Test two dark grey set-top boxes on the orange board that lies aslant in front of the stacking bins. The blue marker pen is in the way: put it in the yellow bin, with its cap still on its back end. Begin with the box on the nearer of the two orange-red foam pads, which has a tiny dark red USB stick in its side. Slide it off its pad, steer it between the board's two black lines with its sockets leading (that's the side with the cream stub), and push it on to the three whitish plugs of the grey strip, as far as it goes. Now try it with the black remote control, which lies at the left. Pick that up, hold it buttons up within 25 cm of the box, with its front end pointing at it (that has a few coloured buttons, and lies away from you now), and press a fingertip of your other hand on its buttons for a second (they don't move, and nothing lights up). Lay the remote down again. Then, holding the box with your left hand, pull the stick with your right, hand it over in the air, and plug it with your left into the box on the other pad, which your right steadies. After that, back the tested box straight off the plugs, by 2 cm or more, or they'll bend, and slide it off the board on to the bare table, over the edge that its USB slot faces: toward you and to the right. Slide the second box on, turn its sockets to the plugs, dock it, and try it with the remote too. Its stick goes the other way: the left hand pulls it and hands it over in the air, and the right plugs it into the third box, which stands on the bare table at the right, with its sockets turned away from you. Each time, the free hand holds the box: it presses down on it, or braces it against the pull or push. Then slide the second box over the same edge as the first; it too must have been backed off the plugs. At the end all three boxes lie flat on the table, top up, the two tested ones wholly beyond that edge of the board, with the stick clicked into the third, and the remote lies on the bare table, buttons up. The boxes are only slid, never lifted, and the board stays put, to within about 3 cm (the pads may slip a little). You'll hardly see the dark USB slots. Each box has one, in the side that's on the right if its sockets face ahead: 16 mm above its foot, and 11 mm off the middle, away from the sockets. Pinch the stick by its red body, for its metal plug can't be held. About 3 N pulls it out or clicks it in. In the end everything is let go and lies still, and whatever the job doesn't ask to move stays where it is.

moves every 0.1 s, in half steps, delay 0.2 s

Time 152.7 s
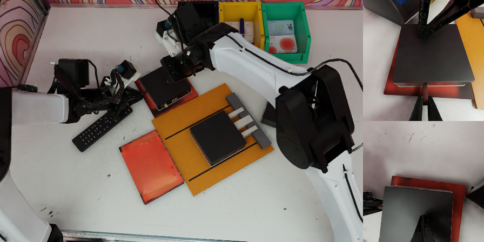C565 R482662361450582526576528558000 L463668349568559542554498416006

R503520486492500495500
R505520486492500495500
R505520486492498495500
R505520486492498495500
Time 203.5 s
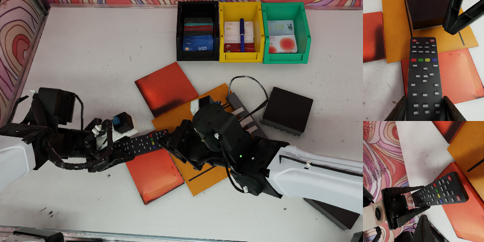C565 R478647308421552534547586478000 L463657305564575517529497404045

R477500508505504508500 L500480504504502504490
R480488505505504510500 L500478506506502504490
R486488503505502508500 L500478506506502502490
R490492501502502506500 L501478508506502502490
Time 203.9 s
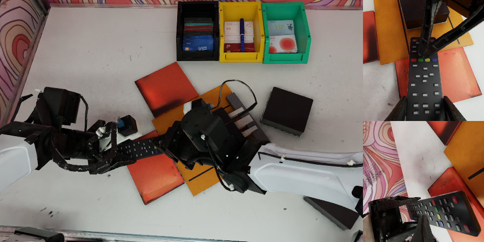C565 R476651309422552535547586478000 L463657304564576515527496404045

R490494501502502506500 L503480508506502502490
R490496501502502506500 L502488504
R492498499 L500496498
R496500498
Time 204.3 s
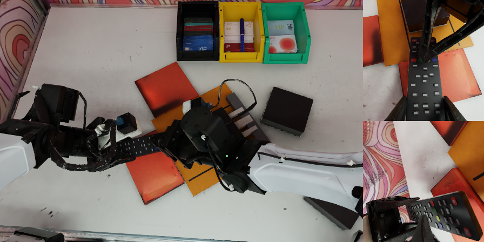C565 R475649310421550536545587479000 L464654306563576517526499404045

hold
R502504500
R502506498
R504506498
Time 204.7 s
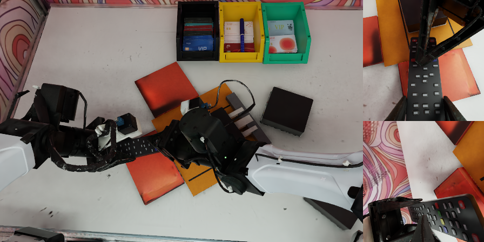C565 R474649310420548537543588479000 L464654305563576516526499404045

R504506498
R504508498
R504506498
R504508498
R504514496
R503522492
R509546487495498492500 L506492506504500496490
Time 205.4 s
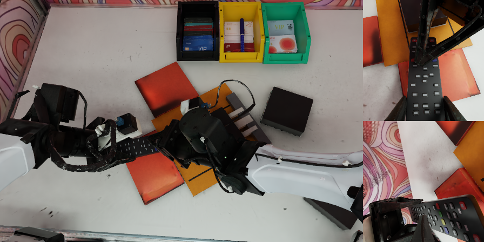C565 R474649310421548537543588479000 L464654305563576516526499404045

R513562481491498487500 L511486509506502494490
R511548487491500489500 L509486509506502494490
R509534489493500490500 L511486509505502492490
R511534487493500490500 L511486507505502492490
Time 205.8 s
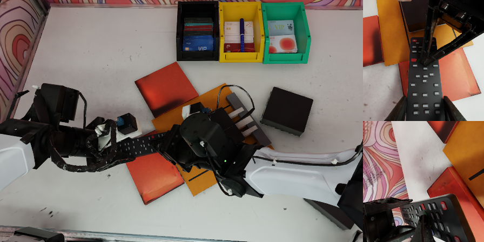C565 R475654309421550536545587478000 L463654305562576517527500404045

R511534487493500490500 L513486507505502492490
R511534487493500490500 L513486507503502492490
R511534487493498488500 L511486507505502492490
R511532487493498488500 L511486507505502492490
